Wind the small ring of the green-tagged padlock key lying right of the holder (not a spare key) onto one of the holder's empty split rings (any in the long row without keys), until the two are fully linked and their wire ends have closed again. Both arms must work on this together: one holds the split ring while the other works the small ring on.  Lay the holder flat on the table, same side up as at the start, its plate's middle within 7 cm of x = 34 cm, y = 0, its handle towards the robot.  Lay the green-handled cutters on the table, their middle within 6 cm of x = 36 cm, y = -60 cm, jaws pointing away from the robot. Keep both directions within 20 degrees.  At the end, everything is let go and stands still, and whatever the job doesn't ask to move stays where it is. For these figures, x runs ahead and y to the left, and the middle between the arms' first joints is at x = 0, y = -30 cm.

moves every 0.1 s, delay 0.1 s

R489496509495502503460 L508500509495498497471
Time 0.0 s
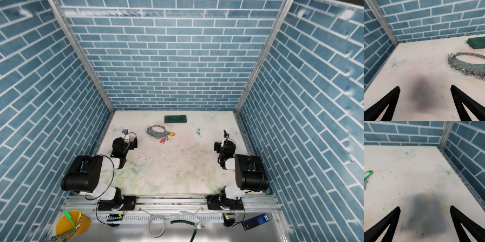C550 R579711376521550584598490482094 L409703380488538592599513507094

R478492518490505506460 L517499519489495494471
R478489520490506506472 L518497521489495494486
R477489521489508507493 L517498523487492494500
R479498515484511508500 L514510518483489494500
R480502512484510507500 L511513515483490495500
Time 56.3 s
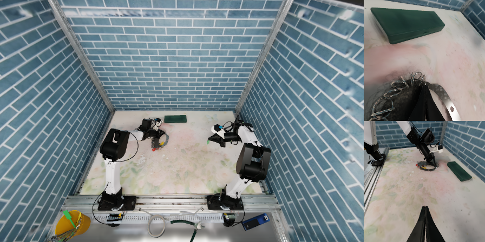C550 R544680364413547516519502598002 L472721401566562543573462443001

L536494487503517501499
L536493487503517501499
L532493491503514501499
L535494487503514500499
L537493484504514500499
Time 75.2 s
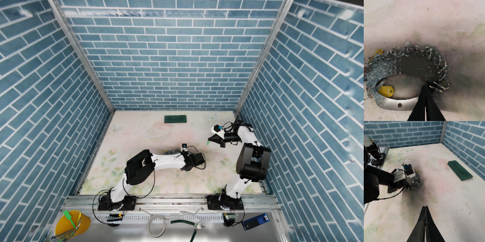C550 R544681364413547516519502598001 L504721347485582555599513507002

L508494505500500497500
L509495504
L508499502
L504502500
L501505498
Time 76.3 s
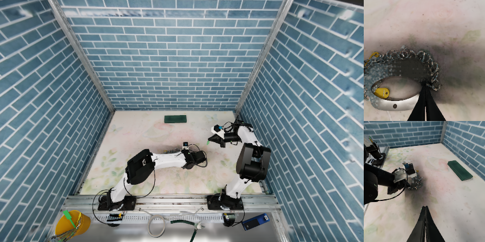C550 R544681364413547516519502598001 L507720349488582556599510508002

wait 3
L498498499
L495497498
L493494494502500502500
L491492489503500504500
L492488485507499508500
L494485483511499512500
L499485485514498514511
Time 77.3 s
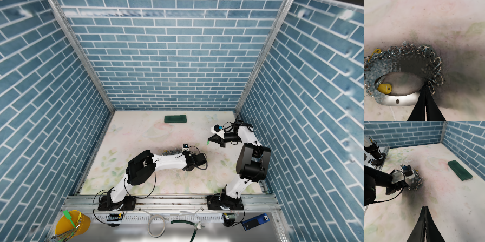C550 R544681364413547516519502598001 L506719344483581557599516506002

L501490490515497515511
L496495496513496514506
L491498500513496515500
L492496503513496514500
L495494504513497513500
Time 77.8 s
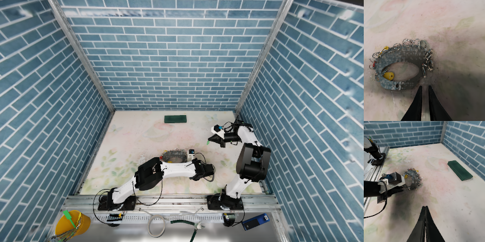C550 R544681364413547516519502598001 L511719340473571566596528510013

L494496506513498513500
L492497506512498514500
L493498506512499514500
L492497506510499512500
L490494504508500510500
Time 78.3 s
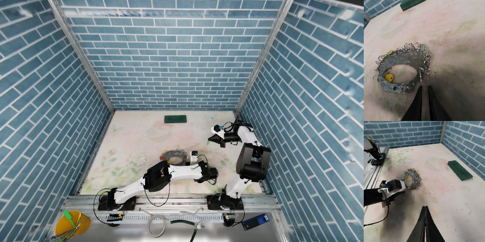C550 R544681364413547516519502598001 L512722342464560571592537515013

L490491503506500507500
L493490503506500505500
L495491503505501504500
L496492502505501503500
L496495501503501503500
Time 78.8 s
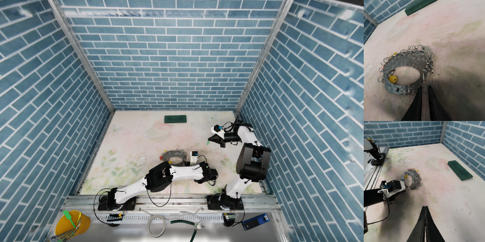C550 R544681364413547516519502598001 L510720342461556573590540517013

L496498501502500503500
L496499500
L497501500
L499502500
L500503500
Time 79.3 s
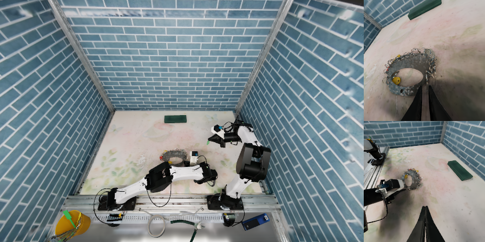C550 R544681364413547516519502598001 L509719342460554574589542518013

L500503500
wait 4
L500501502
L500504504
L500503504
L500505504
L500508506
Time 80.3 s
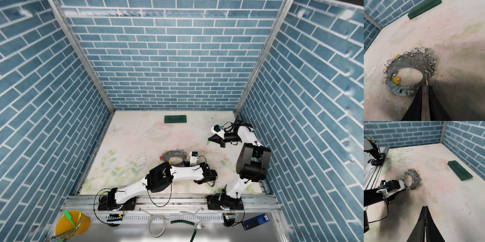C550 R544681364413547516519502598001 L510720342460554574589542518013

L499507505
L498506505
L498505504
L498504504
L498503504
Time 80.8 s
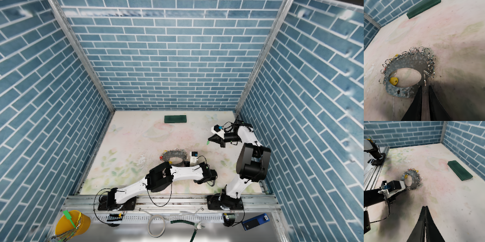C550 R544681364413547516519502598001 L510721343460554574589541518013

L498503504
L499502503
L500501502
hold
hold
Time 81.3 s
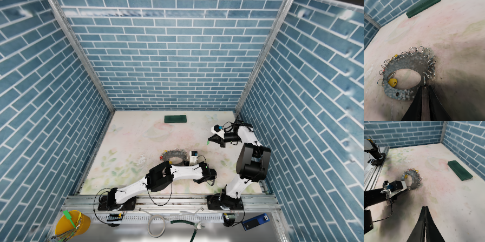C550 R544681364413547516519502598001 L509722344460554574589542517013

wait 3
L499499500
L498498501
L499498501500500499487
L500497501500500499487
L501496501
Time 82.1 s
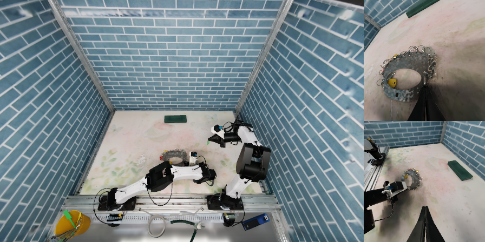C550 R544681364413547516519502598001 L508723344460553575589543517001

L501495501
L501495500
L501496501
L501496500
L501496500
L501496500
L501496500
L501496500
L501496499
L501496499
L501496499
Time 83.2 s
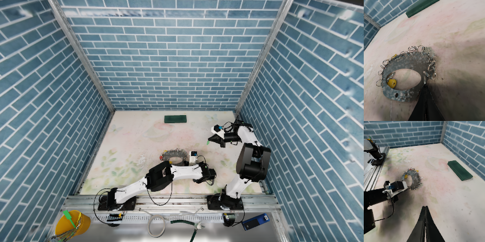C550 R544681364413547516519502598001 L509723344460554574589543517001

L501497500
L501497500
L500498500
L500498500
L500498500
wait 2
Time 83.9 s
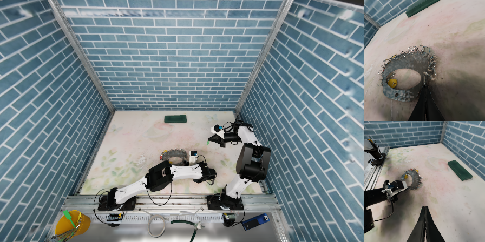C550 R544681364413547516519502598001 L509722344460555574589542517001

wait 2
L499494500499501497499
L499489500498501493499
L499484501497500489499
L502483502496500486499
L502486503495500486499
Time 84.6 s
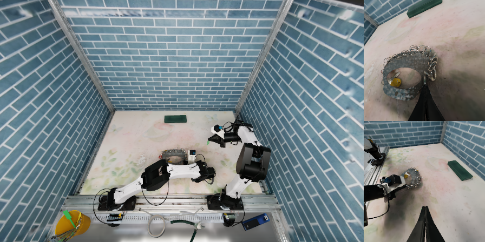C550 R544681364413547516519502598001 L508716344465559573592534516001

L500490503494500487499
L502488502495501491499
L504485501496501495499
L505491501498501498499
L504497500
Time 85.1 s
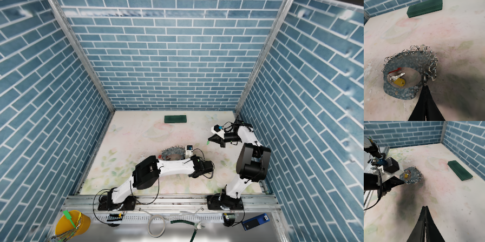C550 R544681364413547516519502598001 L507708344472565571596525516001

L502501500
L502502500
L503502500
L503501501
L503501501
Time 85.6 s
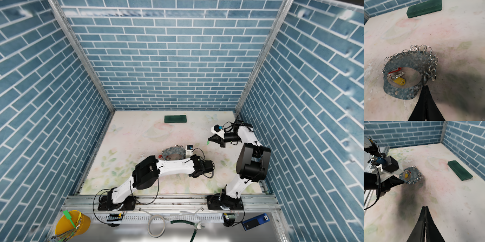C550 R544681364413547516519502598001 L507708344472565570596525515001

L502502501
L500504500
L499504500
L499504500
L499504501
L499504501
R498495495496502499500 L497490495501506500499
R497491489492503499500 L495477489502512500499
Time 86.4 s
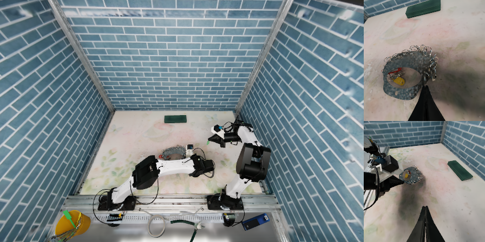C550 R544681364413547516519502598001 L508708344473566570596525514001

R495487483488505499500 L492465485503518499499
R493484479486505499500 L496451486504523496499
R491485476485505498500 L500452487505526494499
R491488475483505497500 L501460490505527494499
R491491475482506497500 L501472493504527495499
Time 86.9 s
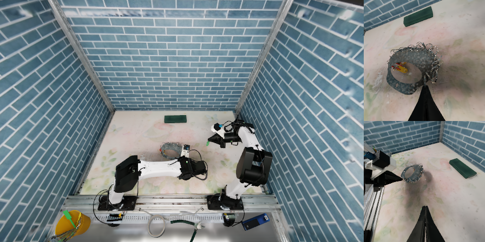C550 R542675359413548515525515596001 L500695339490565575596527490001

R491491475482506497500 L503479495503527495499
R490492475482506497500 L505482496502528494499
R490492475482506496500 L507481496502528492499
R489493475482506496500 L507480498503528491499
R489494476482506496500 L509480499503528490499
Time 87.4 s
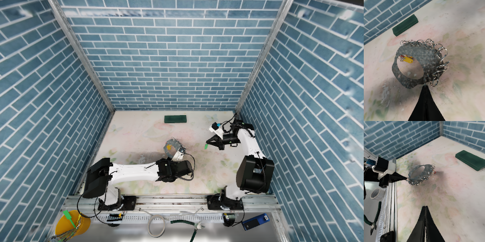C550 R538671352414551511531533589001 L493692335512567573587528459001

R489494476482506496500 L511480498503528489499
R489495476482506496500 L513480498503528488499
R488496476482507496500 L514480497503529488499
R487497476483507496500 L515480497503529487499
R486497477483507496500 L517479496503530487499
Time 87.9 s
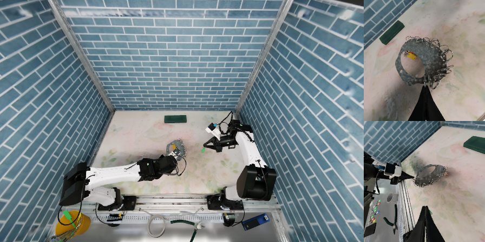C550 R532667344415553506536550579001 L487692334533570563570526434001

R486497478484507496500 L518479496503530486499
R485498480484507496500 L520478495504531485499
R485499481485508496500 L520477494504531485499
R485500483486508496500 L521477493504532485499
R485500485487508496500 L521476493504533485499
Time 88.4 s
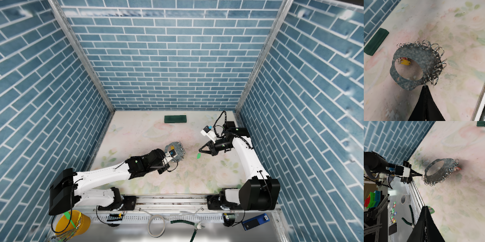C550 R525665334416554499541565564001 L484693332551572547548521415001

R484500488488508496500 L520477492504533485499
R483501489488508496500 L520477491505533485499
R483501491489508496500 L519477489505534485499
R482501492489509496500 L518478488505534485499
R482501494490509497500 L518479489504535486499
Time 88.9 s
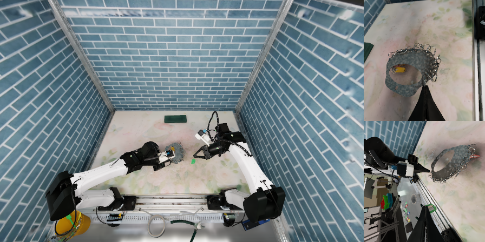C550 R517665327417555492546575548001 L482692332566570526521516404001

R481501495490510497500 L518480489504535487499
R481500497491510497500 L519480490504535487499
R480499498491510497500 L519478490504535486499
R479499499491510498500 L518478490504535486499
R478499500491511498500 L517478491503534486499
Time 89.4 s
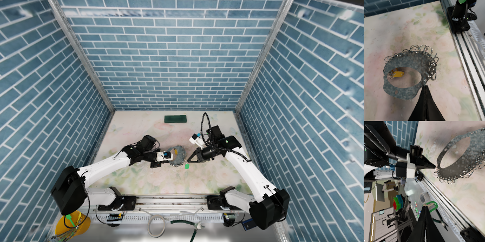C550 R509665320418556486551581530001 L482693330572569501489512401001

R478500502492511499500 L516478490503534486499
R477498503493511499500 L515479489502534485499
R477498505493511500500 L514481489501534485499
R476497505494511500500 L512482488500533485499
R482497509498509501500 L511483489500525486499
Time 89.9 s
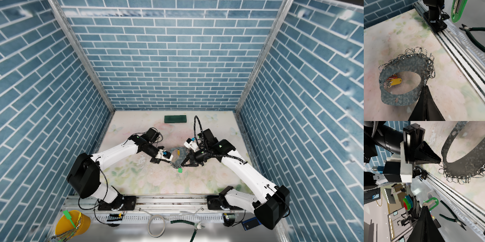C550 R501667315419556481555583510001 L484692330569568475456512411001

R483497510498509501500 L510483488499522486499
R483497511499508501500 L510484488498520486499
R482499509499507501500 L512484492497519486499
R486499510501506501500 L512485493497515487499
R487499511502506502500 L511485493496509487499
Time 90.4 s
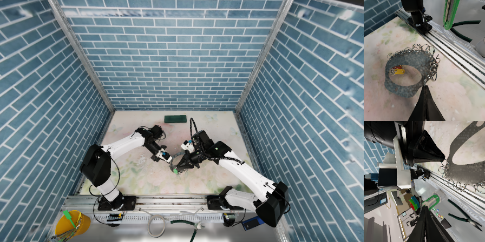C550 R496667314419555480557582497001 L484692328563567461437514423001

R487497512503506502500 L511484493496505487499
R486498510502505502500 L512485495496503487499
R485498510502505502500 L513485497496502488499
R485498510502505502500 L513485497495501488499
R488497511504505502500 L513486498495500489499
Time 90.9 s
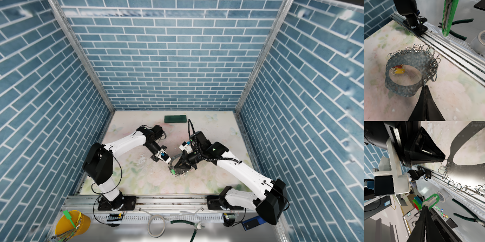C550 R493668313419555479558581490001 L483691327563566458434516426001

R491496512506504503500 L511488498495500490499
R493496512507503503500 L509490499497500492499
R494496512508503503500 L507492500498500494499
R494496511508502503500 L505494500499500496499
R494496511508502503500 L503497500
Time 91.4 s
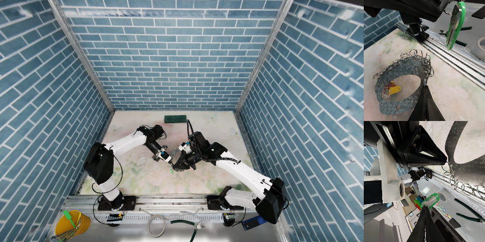C550 R492668314419555480558581487001 L486688327567559456435518426001

R495496510507502503500
R496496507506501502500
R497497504504501501500
R498497502
R499497501
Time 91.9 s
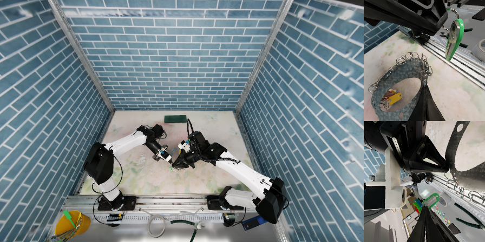C550 R491668316418555484556582491001 L486687327568558455436519426001

R500498500
R500498500
R501498500
R500498500
R500498500
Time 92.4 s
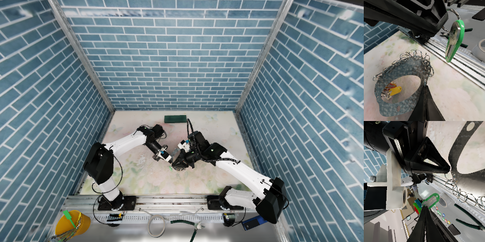C550 R491668316418555485556582492001 L486687327568558456436519426001

R501498500
R501498499
R500498499
hold
hold
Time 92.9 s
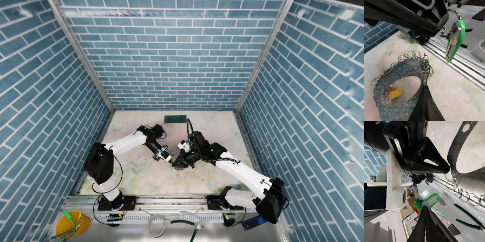C550 R491668316418555485556582492001 L486687327568558456436518425001

hold
hold
hold
hold
hold
